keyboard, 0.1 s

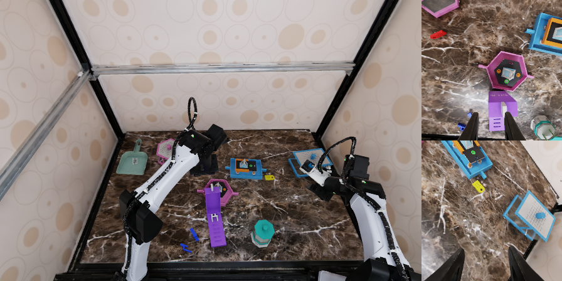R 383 709 431, -22 77 60, 64 -36 68, 51. L -30 688 464, 1 96 28, 99 -4 12, 27. Camera 907, -1 74 67, 100 1 0

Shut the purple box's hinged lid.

L> d4 f3 s2 x1
